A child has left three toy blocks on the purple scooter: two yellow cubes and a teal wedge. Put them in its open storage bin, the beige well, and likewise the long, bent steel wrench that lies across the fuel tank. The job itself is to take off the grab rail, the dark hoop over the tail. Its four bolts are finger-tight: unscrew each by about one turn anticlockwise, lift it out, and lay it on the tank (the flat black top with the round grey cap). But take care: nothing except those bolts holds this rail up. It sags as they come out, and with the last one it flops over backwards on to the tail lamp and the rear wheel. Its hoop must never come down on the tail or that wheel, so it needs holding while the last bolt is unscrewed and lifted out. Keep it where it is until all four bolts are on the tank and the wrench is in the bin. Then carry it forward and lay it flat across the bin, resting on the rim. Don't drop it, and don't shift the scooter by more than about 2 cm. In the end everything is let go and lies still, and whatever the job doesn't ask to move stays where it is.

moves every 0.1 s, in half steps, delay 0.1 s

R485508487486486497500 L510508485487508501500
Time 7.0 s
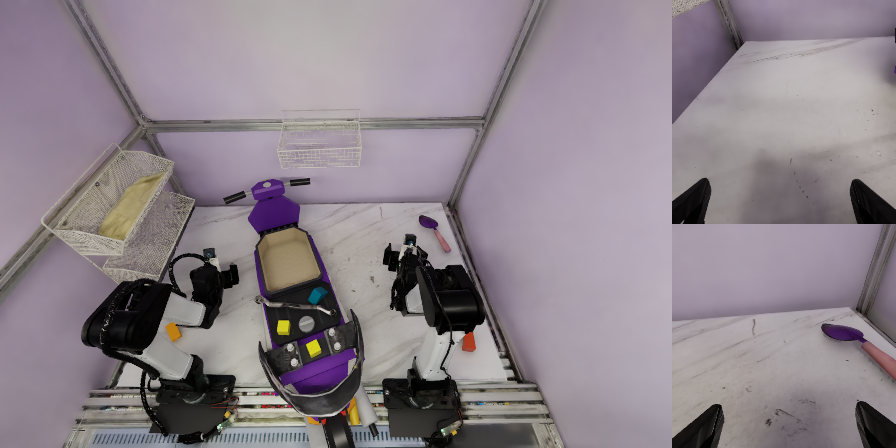C549 R557695391514522597599499486091 L395704378470540587595516525091

R470516474473472495500 L521516467473518504500
R463486464472462494500 L529492458473524504500
R460454461478456494500 L535470456477528502500
R459444457480452494500 L537464454477532502500
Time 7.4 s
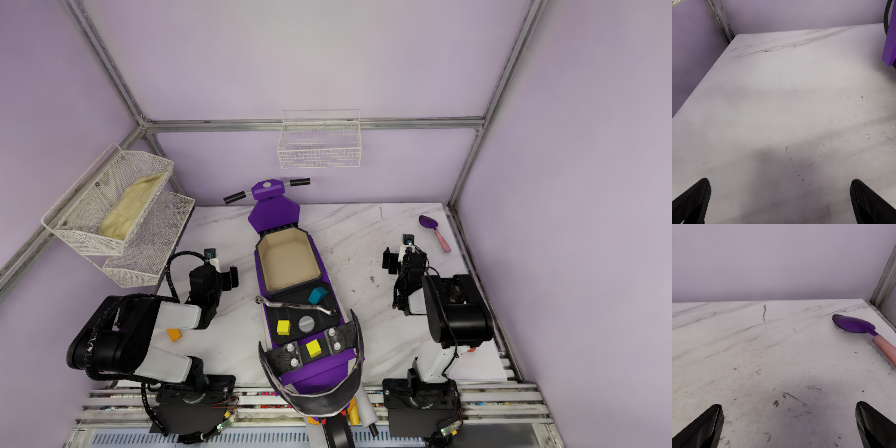C549 R553692387503531595600496498091 L397701374476546586597518517091

R456448456479448492500 L541464456474534502500
R452452458478446491500 L545460457474536502500
R447448456479442492500 L548456455476538504500
R445446453479440492500 L552454448474542502500
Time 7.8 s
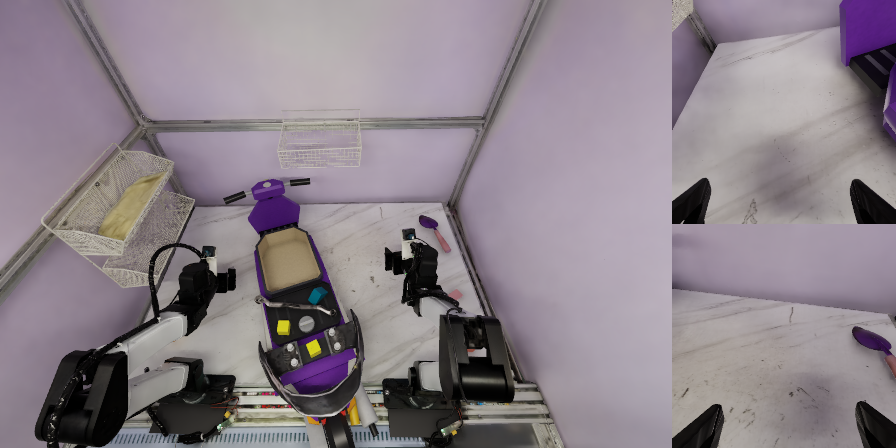C549 R549682382483537591598493521091 L402691369489551585598519502091

R446448449479438492500 L558452442473548504500
R446448446478436491494 L567446434472554502500
R445450442478436491495 L574444427470560503500
R445452439479436492495 L583444416467568503494
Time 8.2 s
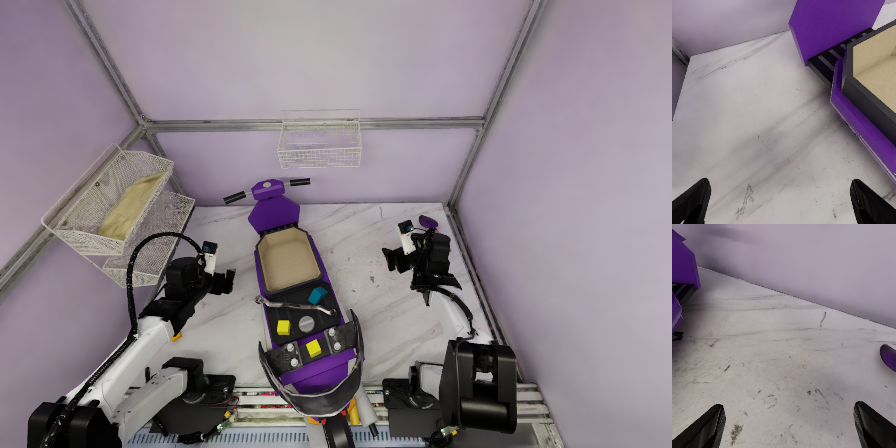C549 R543673377463546580588490546086 L410680362507558581596519479091

R446456435479436492500 L587444409466574505494
R449462435479436492495 L593446398465582503492
R451468437476438492500 L596446389462588503495
R452474435475438494495 L601450382459592503493
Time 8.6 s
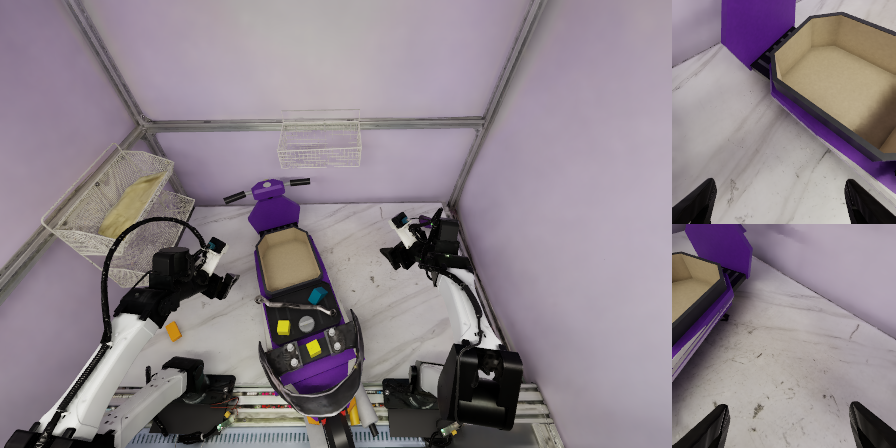C549 R538664372446555564571489569081 L422668351531568566582516445081

R454474431473440495500 L603448380456596503495
R452474429475440497500 L600450391460590505493
R451472425473440498500 L592444405466582502495
R451470425473440498494 L568456427476560501500
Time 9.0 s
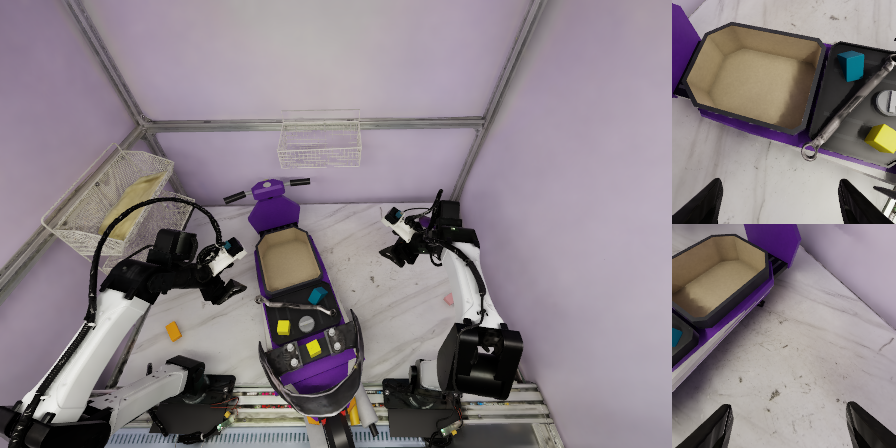C549 R534660368437564544551492586078 L438658339551579534549506413072

R447466424470438498494 L548464446484542498500
R451464442477448499495 L525480460490524498500
R456464459483458502500 L513488471493514496500
R467476465487474507500 L508492479494510497500
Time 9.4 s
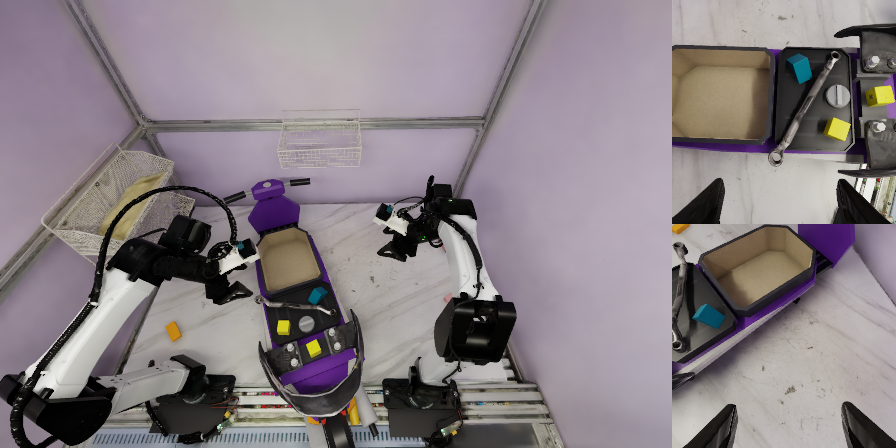C549 R529655365433570523528495596071 L443654335555581522535502406072

R477484467488484508500 L506492483496508496500
R482490467488492508500 L507490485497508494500
R485488473490494510500 L507490487497506494500
R484488477491494508500 L506490489499506496500
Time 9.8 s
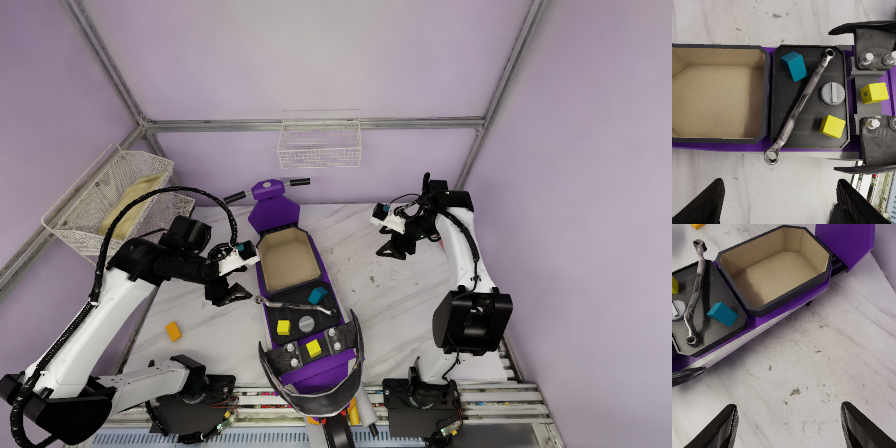C549 R528655364432571519523497597071 L443654334556581520533500406072

R484488477491494508500 L504492493
R485488481494496508500 L503496494
R489490488496498507500
R493494493
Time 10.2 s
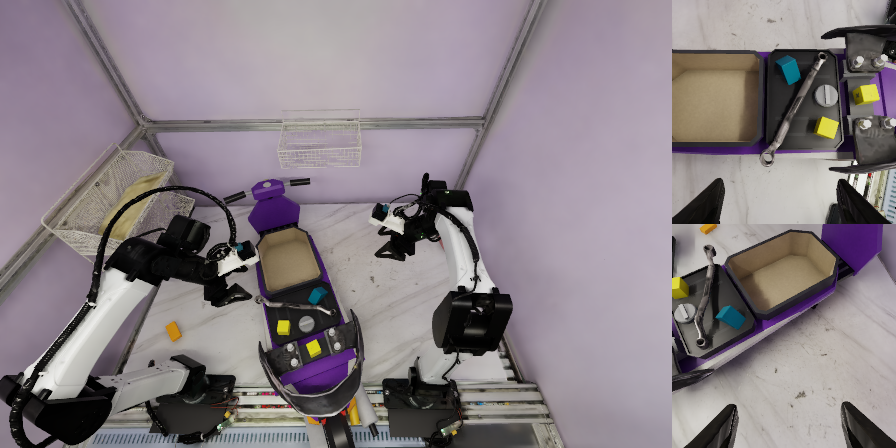C549 R526654362430569516521500598071 L444653333557580519532500405072

R497496497
hold
hold
hold
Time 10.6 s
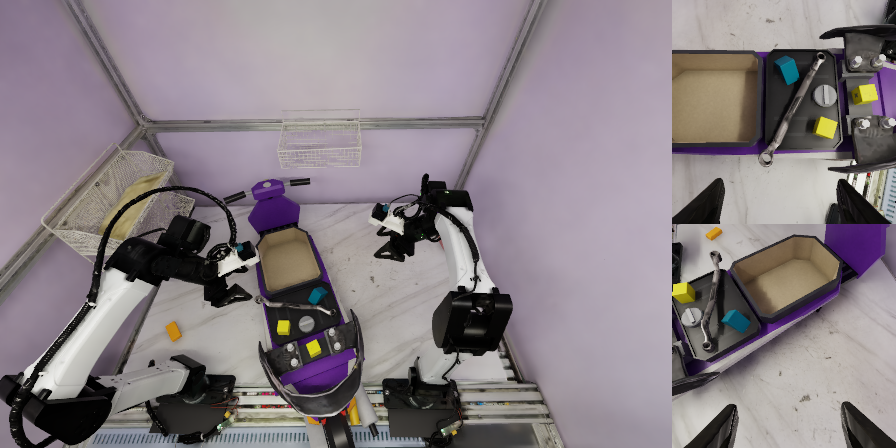C549 R526653361429569515521501598071 L444653332557580518531500405072

L512516510504506507493
L524530519510516516493
L558570520508536528483
L580604523507552540486
L593622519502558545481
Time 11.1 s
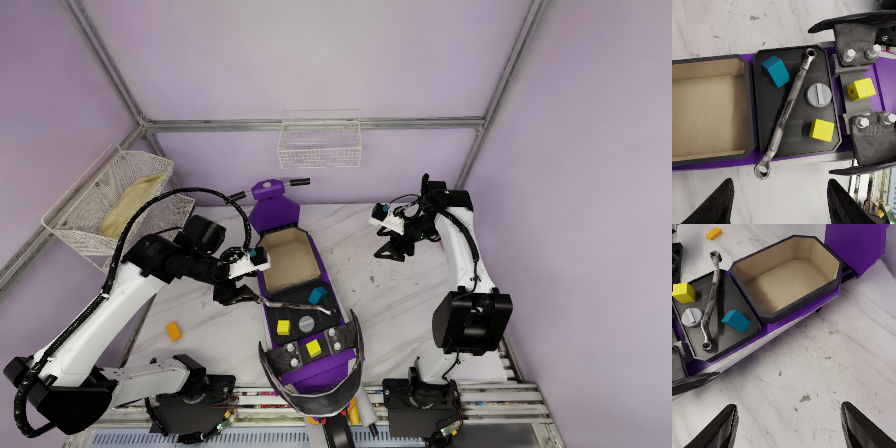C549 R526653361429569515521501598071 L453660332552585507512501401052

L589624518502556545488
L565590519505538534490
L545552521508526520500
L519518520511512509500
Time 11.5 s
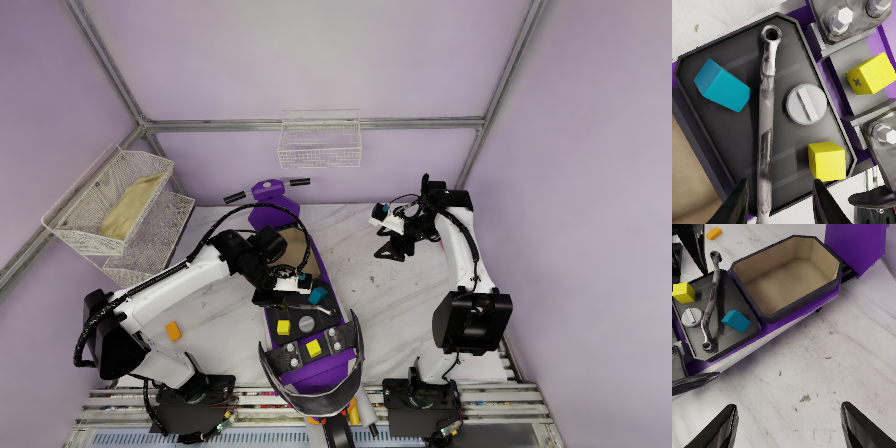C549 R526653361429569515521501598071 L467678331534594490485495401037

L504504518510504504500
L497504514507500504500
L494504511507500504500
L494504511506500506500
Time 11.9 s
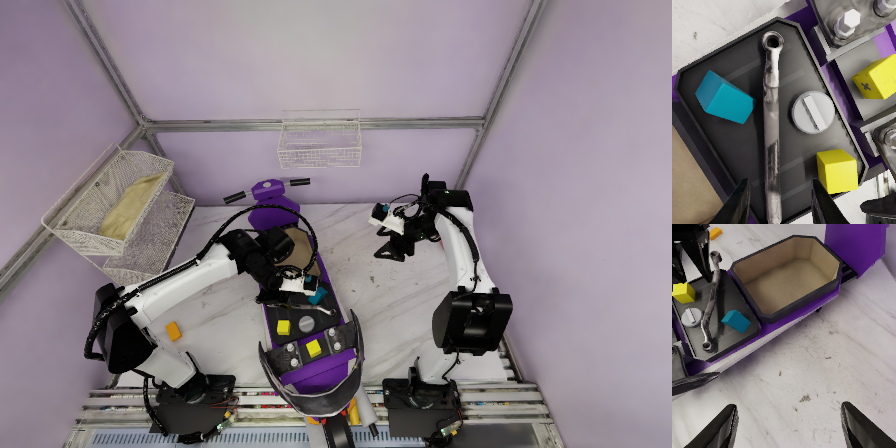C549 R526653361429569515521501598071 L468678332534594492483497401037

L494504511506498506500
L496504510504498504500
L497504506
L498504504
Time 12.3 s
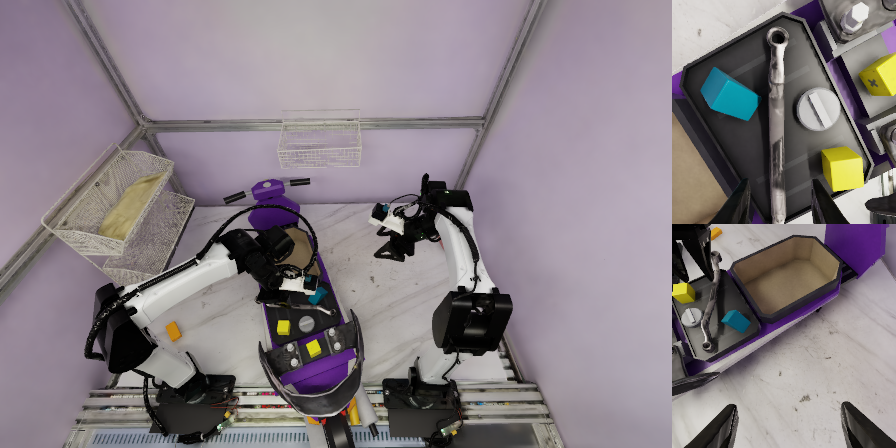C549 R526653361429569515521501598071 L467678333532594494483499401037

hold
hold
hold
hold
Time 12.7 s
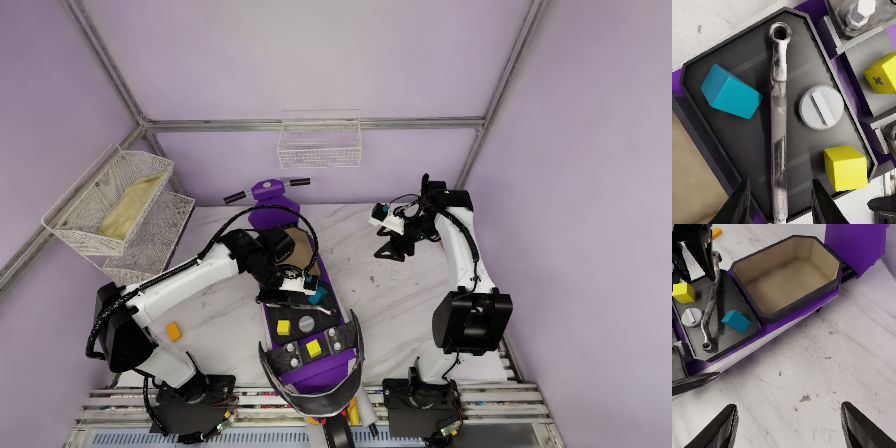C549 R526653361429569515521501598071 L467679334532595494483499401037

L503528500
L504558502
L501574499
L500572497
L504548502
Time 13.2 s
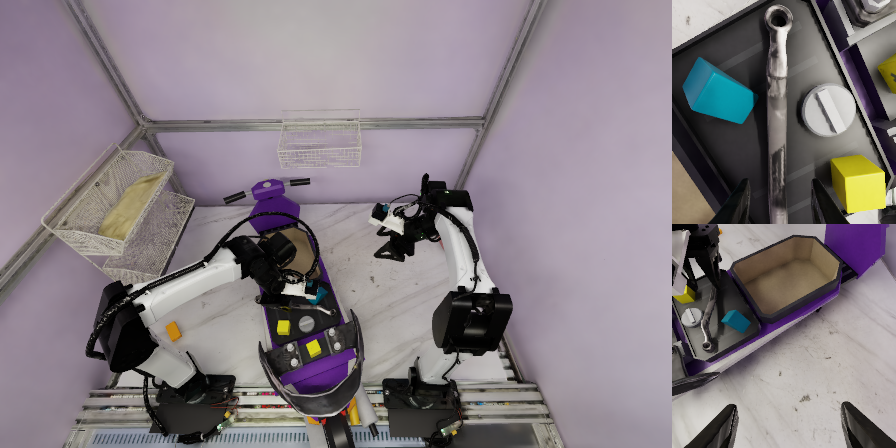C549 R526653361429569515521501598071 L467687333531595493483498401037

L503534503
L501522501
L499516499
L496514496
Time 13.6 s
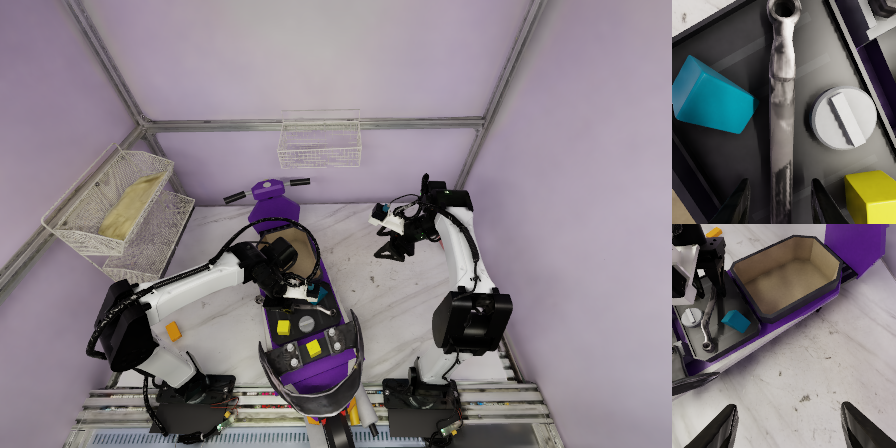C549 R526653361429569515521501598071 L468690334533594495483501401037

L494514494
L493514493497500503495
L492514491497500503495
L493512493
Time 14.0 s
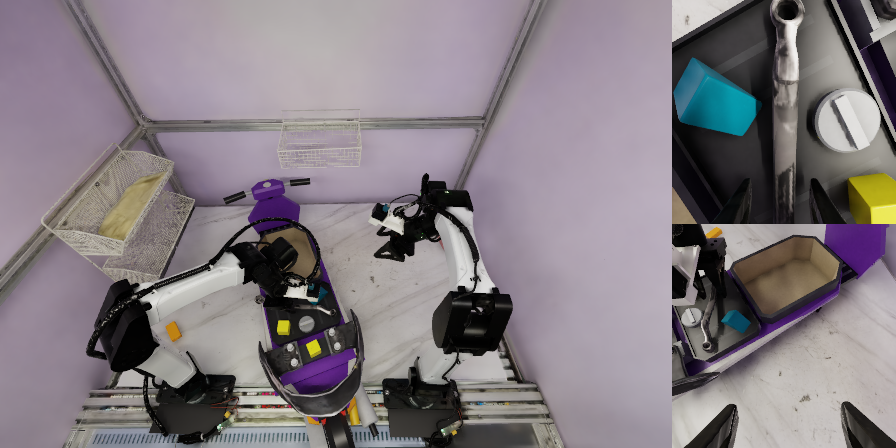C549 R526653361429569515521501598071 L468691334533594495483500401032

L496506496
hold
hold
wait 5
L500498500500500500468
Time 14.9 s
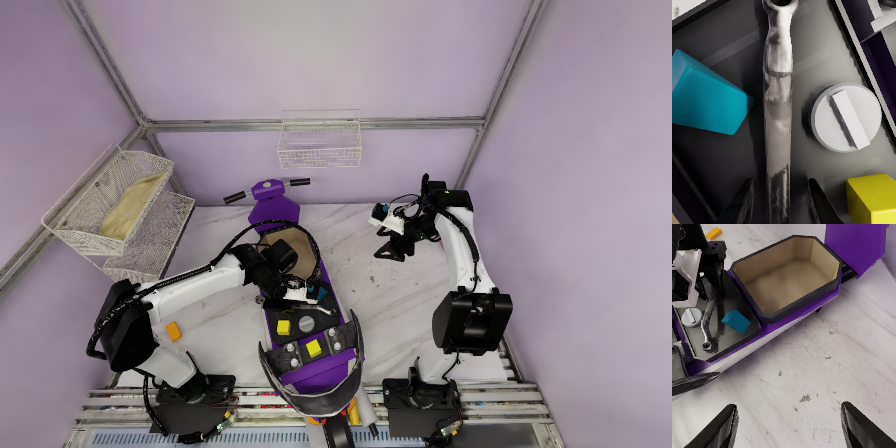C549 R526653361429569515521501598071 L467692334532595494483500401032

L500498500500500500468
L500498500500500500485
L500498500500500500485
L500498500500500500485
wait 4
L488482487494500506490
L474464475488500511490
L487424501496484504490
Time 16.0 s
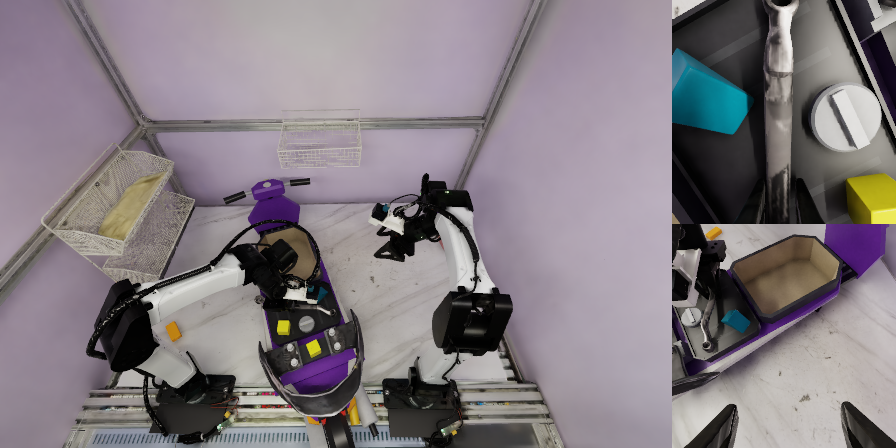C549 R526653361429569515521501598071 L466691333530595492484497401016

L510390534506468492490
L512396582517428481490
L499418612519392476490
L470450634519364474490
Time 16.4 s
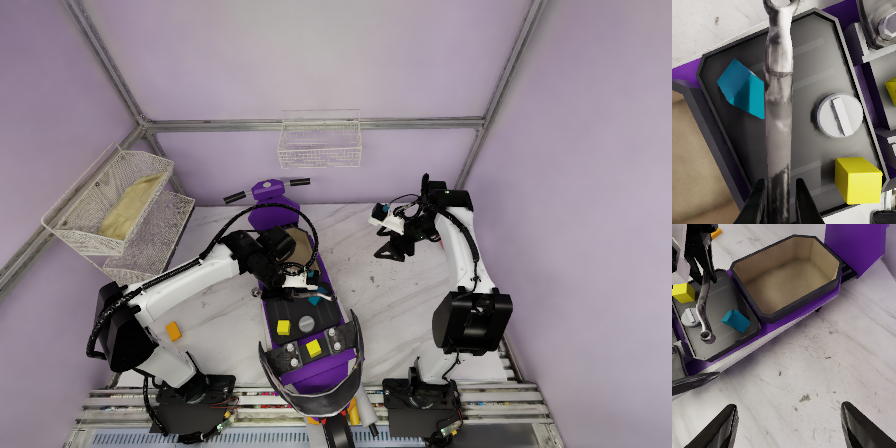C549 R526653361429569515521501598071 L467679340533594504508501400016

L462456649522348468490
L461468659526344467490
L460474667529342464490
L465486658529360470490
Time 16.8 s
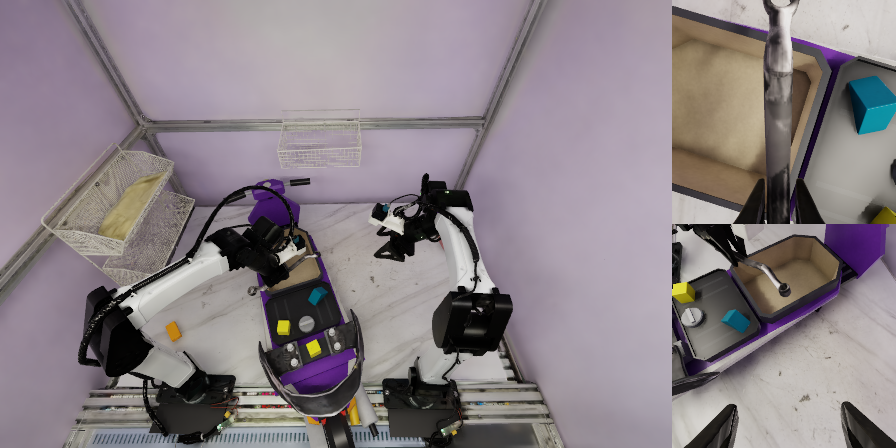C549 R526653361429569515521501598071 L459677358526591533572505430016

L469504645525378474490
L482506614520412481490
L492492590520440484490
L501468568523464486490
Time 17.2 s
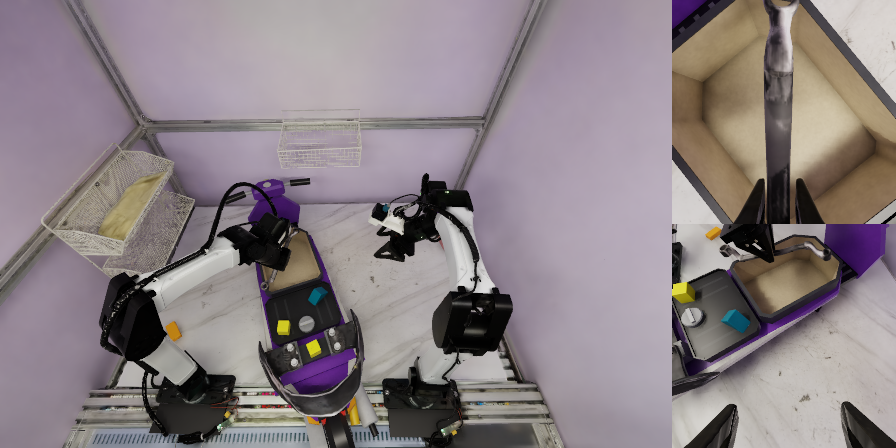C549 R526653361429569515521501598071 L455685371510590543596504471016

L507454557524478488490
L507454548523484489490
L506460544521488491490
L506462541520490492490
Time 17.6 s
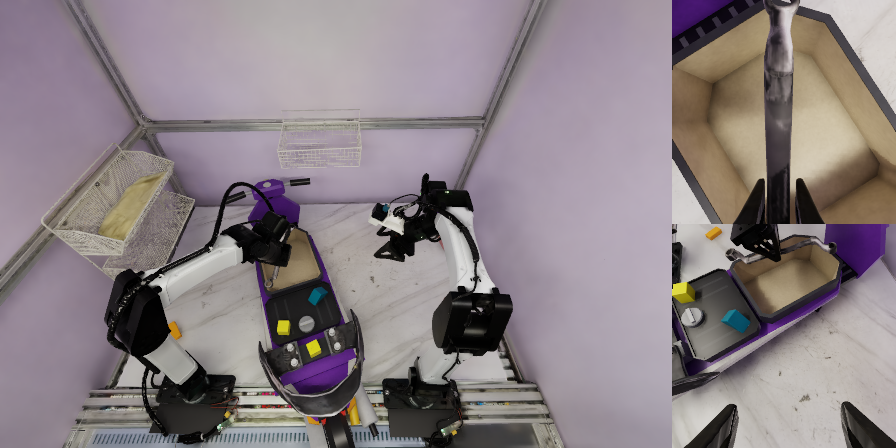C549 R526653361429569515521501598071 L455684374509589546597502477016

L506464541519492493490
L506466536517492495490
L505476526513494496490
L501490513506498497490
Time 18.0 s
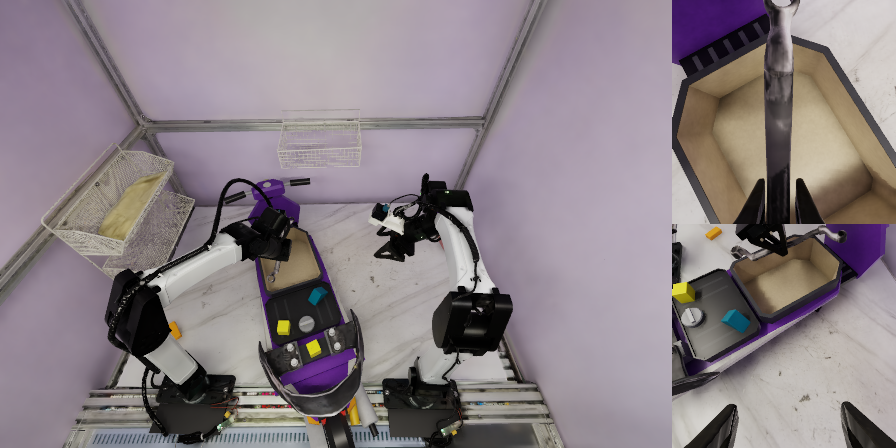C549 R526653361429569515521501598071 L455679378509584553598501481016

hold
hold
L501502499
L503502497
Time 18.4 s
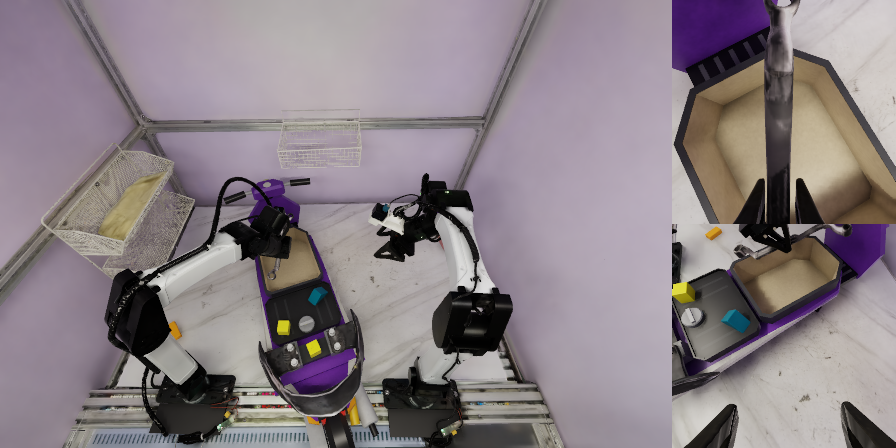C549 R526653361429569515521501598071 L455679379509584553598501482016

L503502497
L503502497
L503500497
L503502497
L503502497
L503502497
L503502497
hold
L504510504503500497490
L508520512507500496490
L505544509506500497490
L499566499
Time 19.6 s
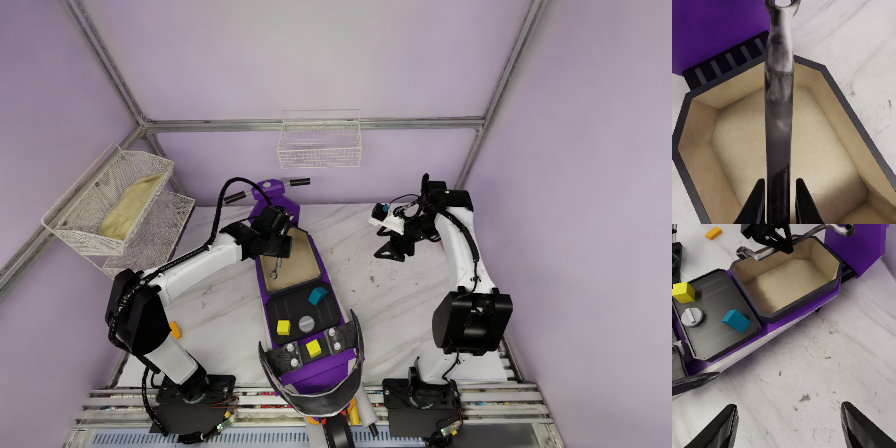C549 R526653361429569515521501598071 L456681380511582555598499481016

L495568491
L495560491
L497552491500500500490
L499552487
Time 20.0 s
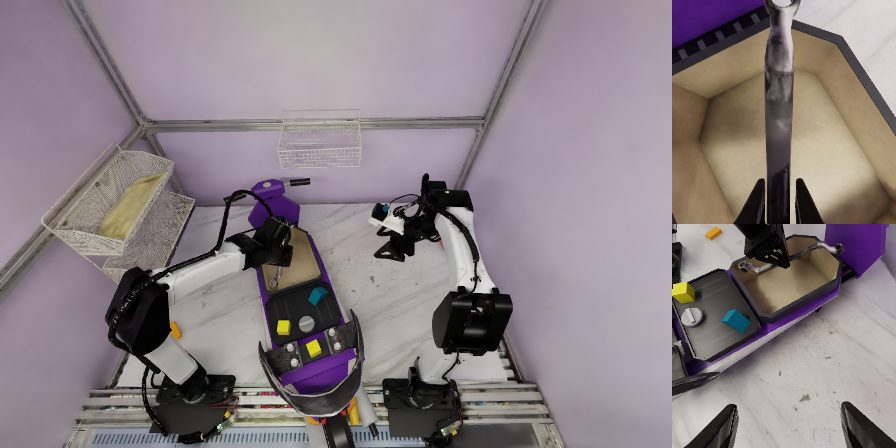C549 R526653361429569515521501598071 L455690378510583554598500481016

L496556484494500503490
L493562484487500504490
L495554486483500505490
L495550486480500505490
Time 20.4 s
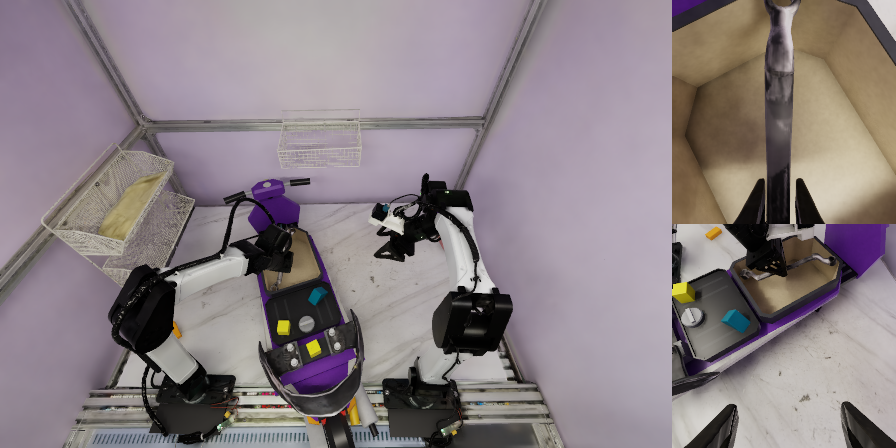C549 R526653361429569515521501598071 L455698377509586551598501481016

L495544486479500504490
L495536489477498505490
L493526496482498504490
L493520498484498504490
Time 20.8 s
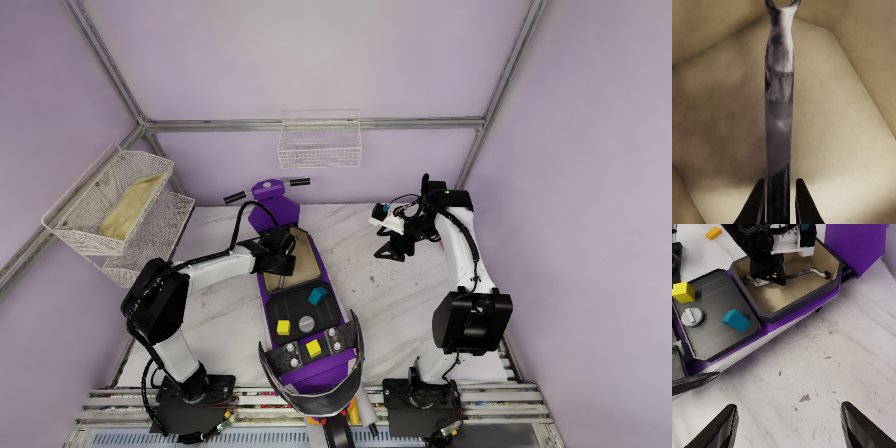C549 R526653361429569515521501598071 L456704377508590543598501480016

L492514494489498503490
L490512490490498504490
L489508488491498503490
L489506488493498504490
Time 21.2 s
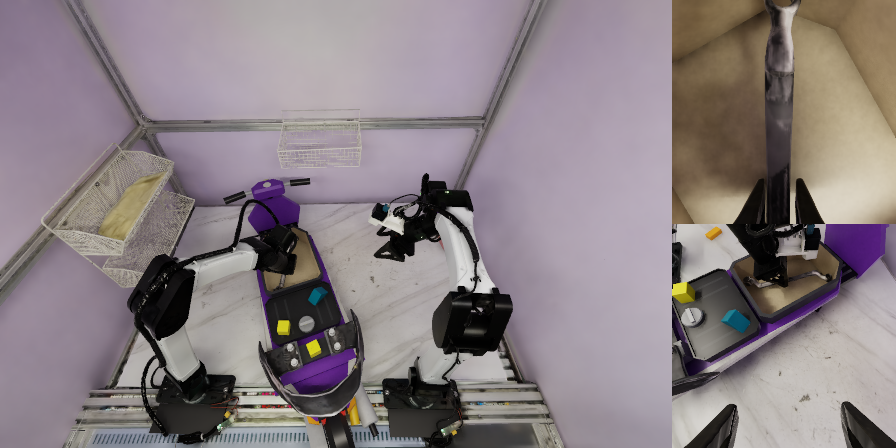C549 R526653361429569515521501598071 L456704377508591541598500480016

L490506490494498503517
L490506490494498503517
L492506491494498503515
L489510488493498504500
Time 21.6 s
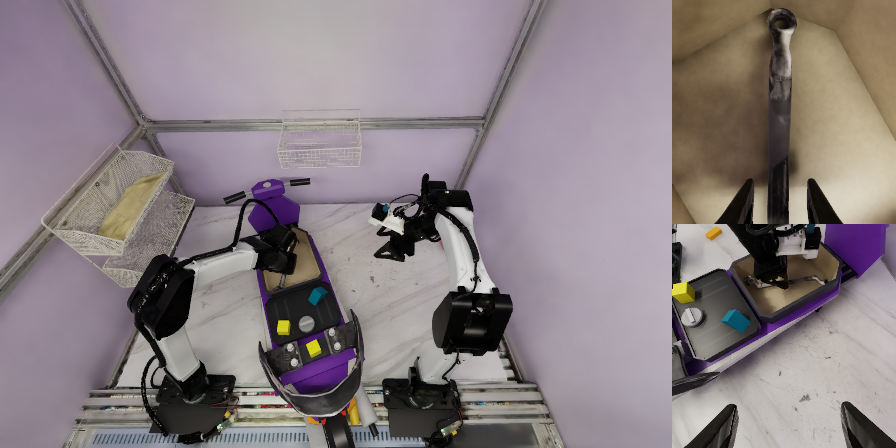C549 R526653361429569515521501598071 L456704378508591542598500480032

L490512487493498504500
L492512488494498503500
L495510491
L497508494
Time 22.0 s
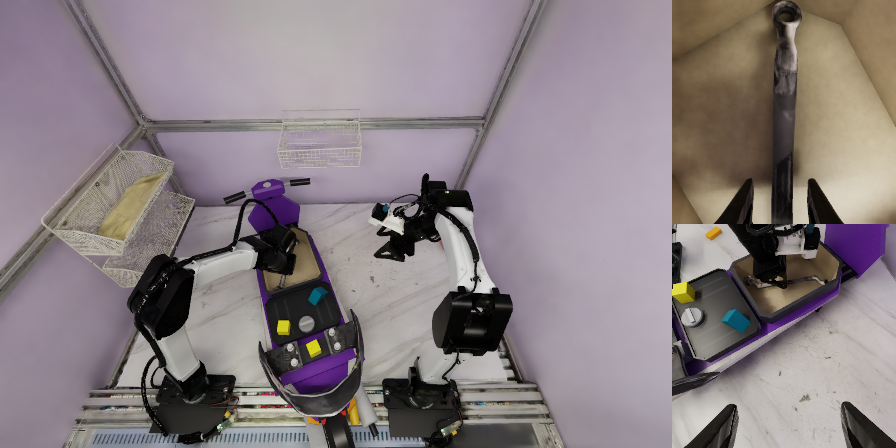C549 R526653361429569515521501598071 L455704377507591540598501481032

L497508494
L496506496
L497506497
L497506497
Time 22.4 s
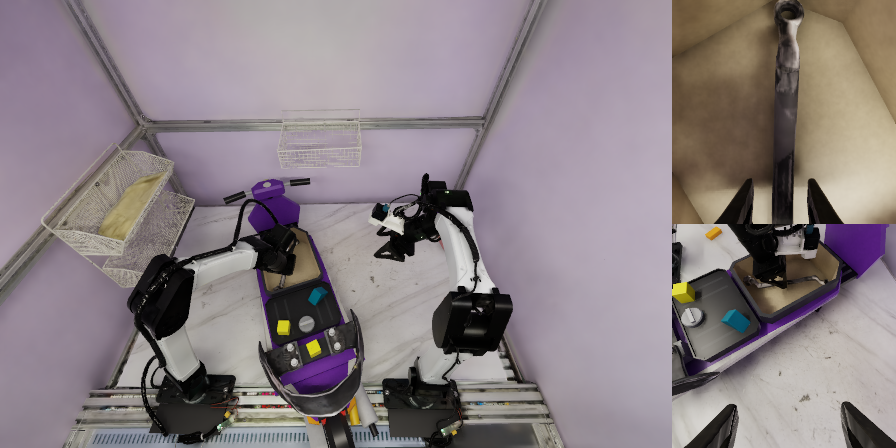C549 R526653361429569515521501598071 L455704377507592539598501481032

L499506496
L499506496
L499506496
hold
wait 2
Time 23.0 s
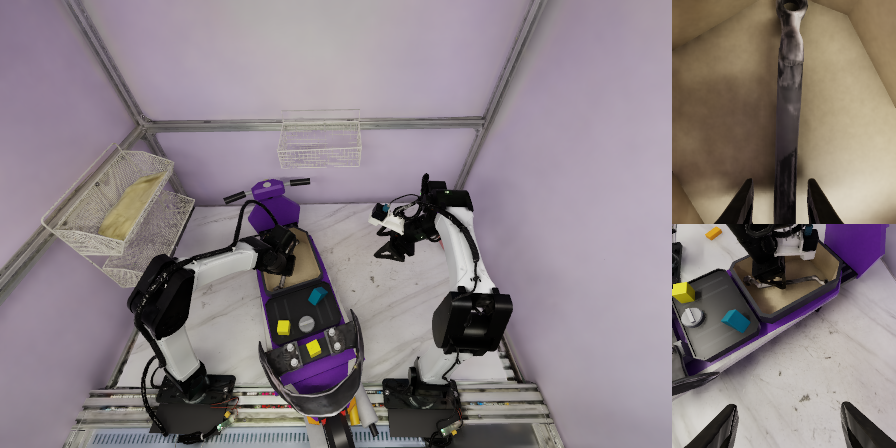C549 R526653361429569515521501598071 L454705376506592539598501481032

hold
L492486486493500504500
L482474470487500510500
L484420471488500508500
L493364481496500504500
L499340484504494499500
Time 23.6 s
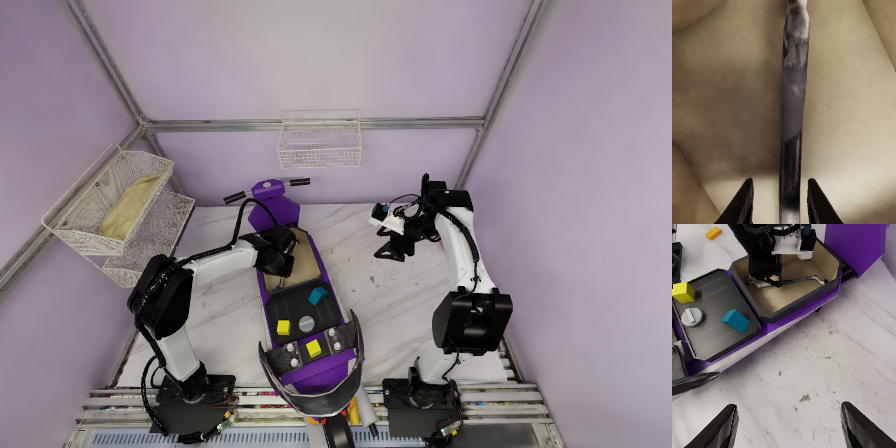C549 R526653361429569515521501598071 L453700374503594533598503481032

L502338479511490495500
L502386432507484496500
L503430393503478500500
L501462353500476503508
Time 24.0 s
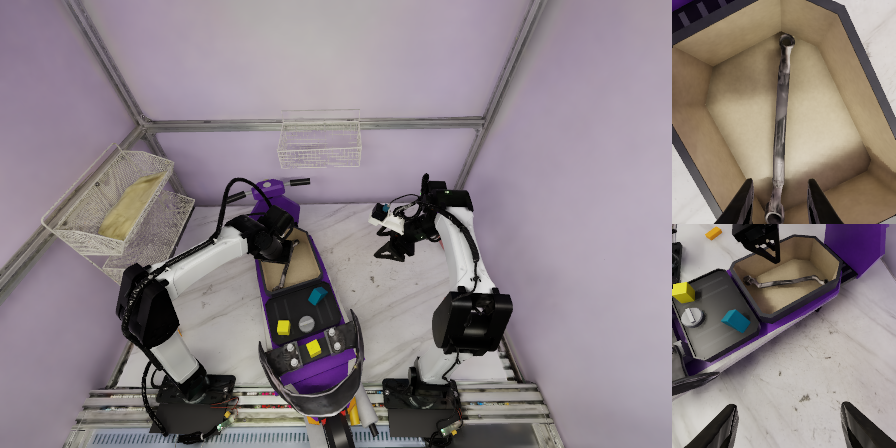C549 R526653361429569515521501598071 L456681368506593537599500486032

L496480336498474504508
L493484333501472504509
L491484337503468503505
L497484351504474502506
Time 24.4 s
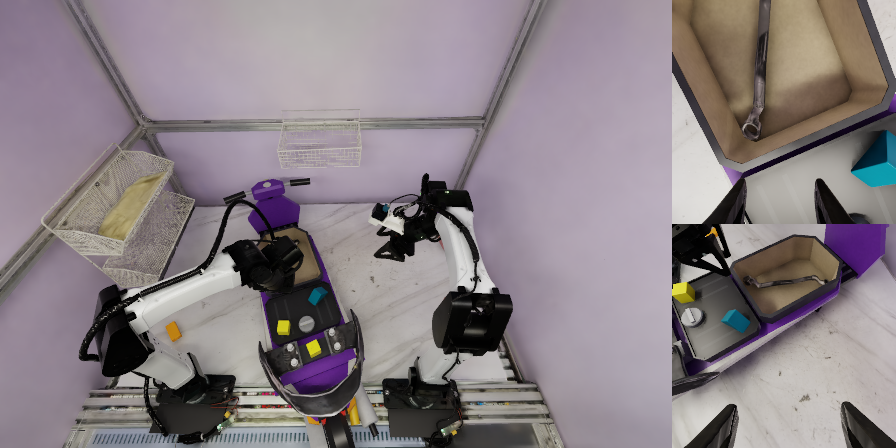C549 R526653361429569515521501598071 L460680340502594535600501492044

L496486366504480502500
L495486405506486503500
L492488436506492503500
L485486473506492503500
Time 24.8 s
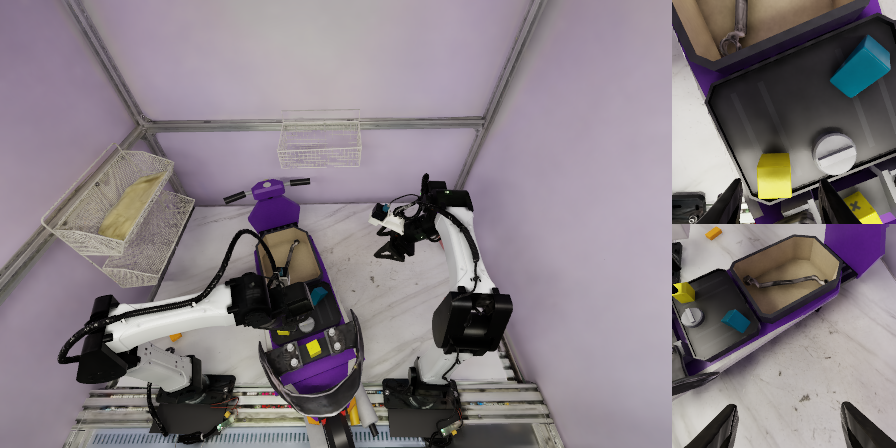C549 R526653361429569515521501598071 L464679320502594534600500493047

L482486495507492502500
L482486504508494503500
L483486505508498503500
L484486504507500504500
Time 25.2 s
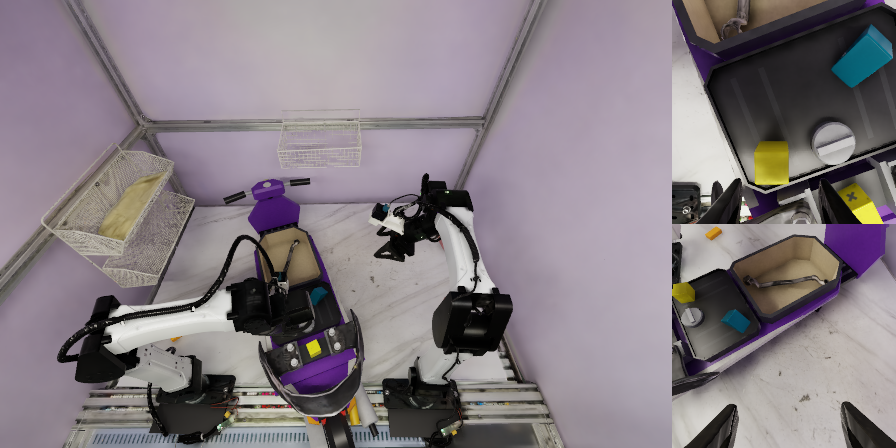C549 R526653361429569515521501598071 L464679319502594534600499497047

L484486504506500503500
L486486502506500503500
L491488503
L496492501
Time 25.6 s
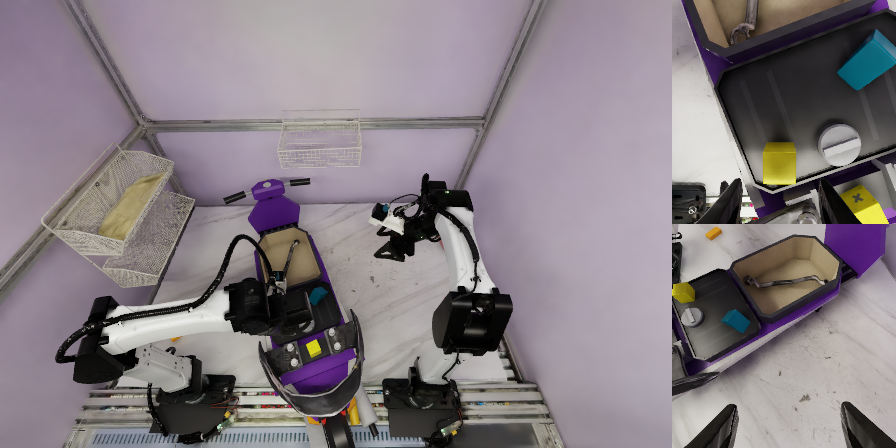C549 R526653361429569515521501598071 L462678319500593537600501497047

L501496501
L504498502
L506498500
L506498500
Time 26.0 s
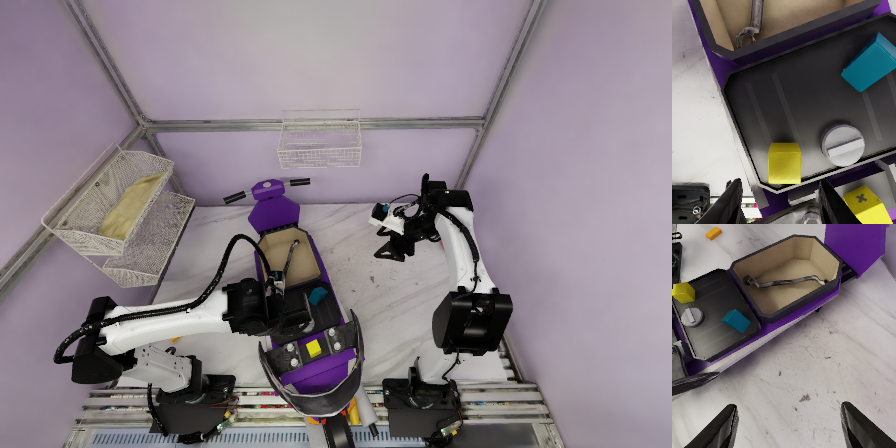C549 R526653361429569515521501598071 L462678320499593537600502497047

L506498500
hold
hold
hold
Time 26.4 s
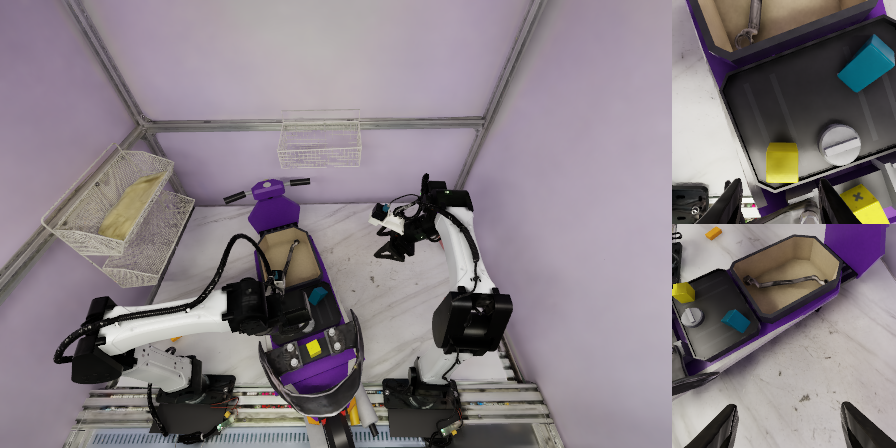C549 R526653361429569515521501598071 L462677320500593537600501497047

hold
L501530499499498499500
L503558497499496499500
L500574497
L501570499
L510548502
L510534502
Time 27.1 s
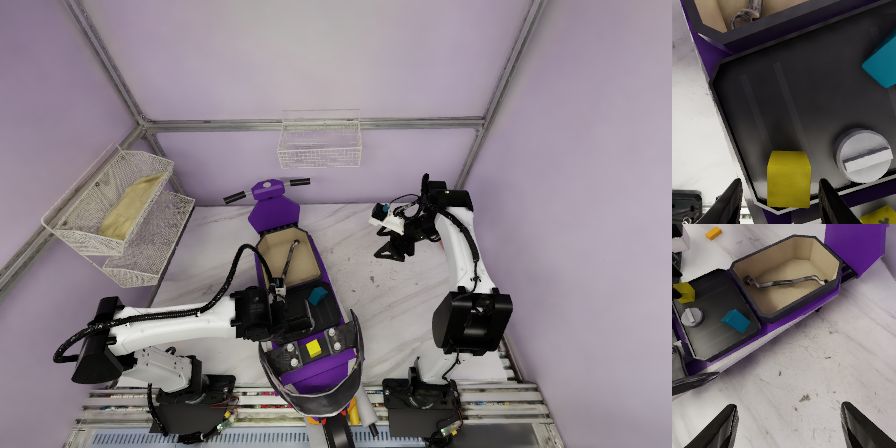C549 R526653361429569515521501598071 L461687319498593537600503499047

L507522502
L501518499
L499516499
L496516498
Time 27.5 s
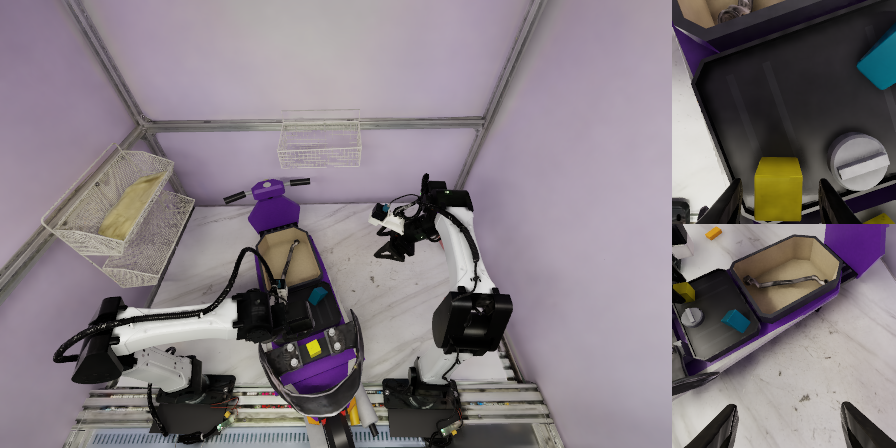C549 R526653361429569515521501598071 L463688320501593537600500499047

L494516497
L493516498
L493514498
L497508500
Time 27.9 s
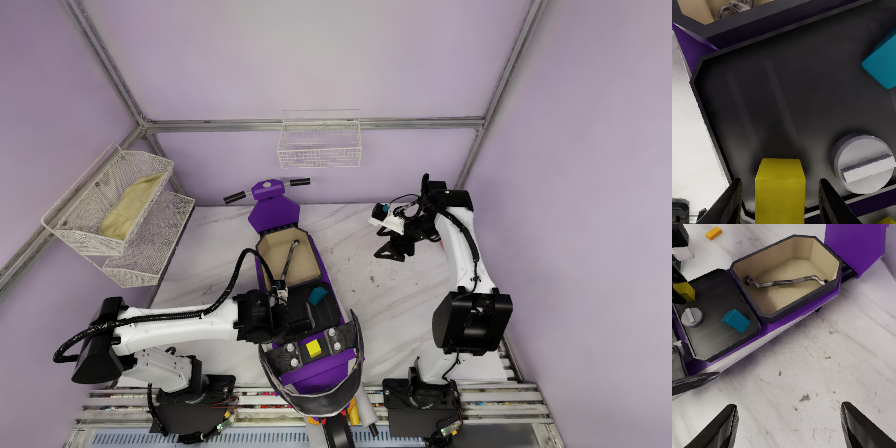C549 R526653361429569515521501598071 L462689319500593537600501499047

L500504500
hold
hold
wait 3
L499500499500500500469
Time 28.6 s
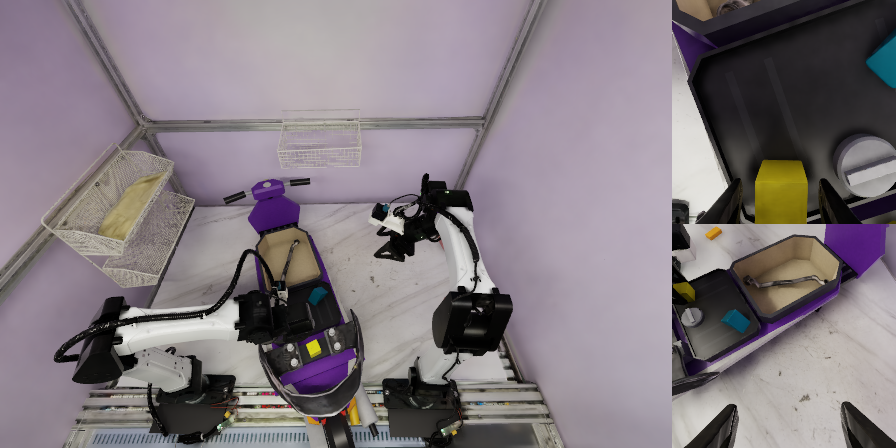C549 R526653361429569515521501598071 L462690319500593537600501499047

L499500499500500500469
L499500499500500500483
L499500499500500500489
L499500499500500500489
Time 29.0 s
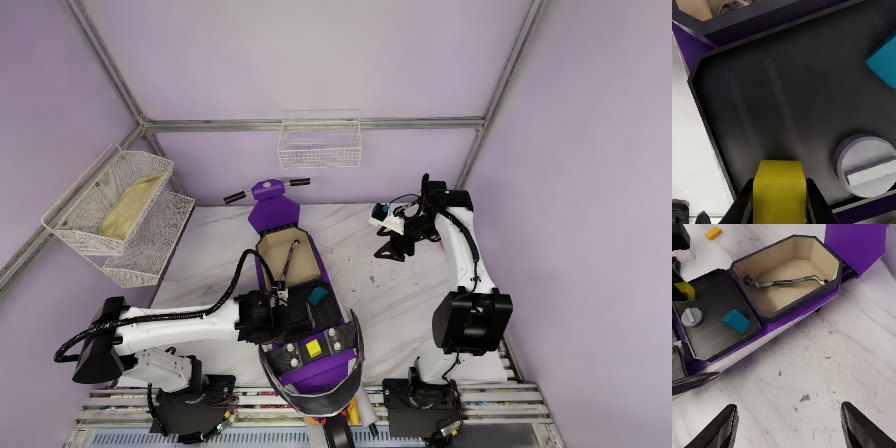C549 R526653361429569515521501598071 L462690319499593537600501499029

L499500499500500500489
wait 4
L484482498498502507490
L470464495495502515490
L497430511498518507490
L529400528500534497490
L542416562502556493490
L536444587500572497490
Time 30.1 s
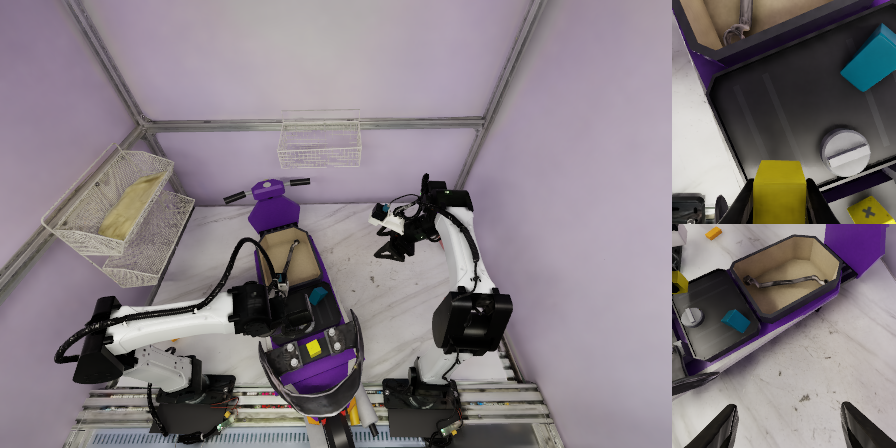C549 R526653361429569515521501598071 L464678323504593538599500489029

L523476608500584503490
L532480618501594499490
L542482634503598494490
L547482645503598492490
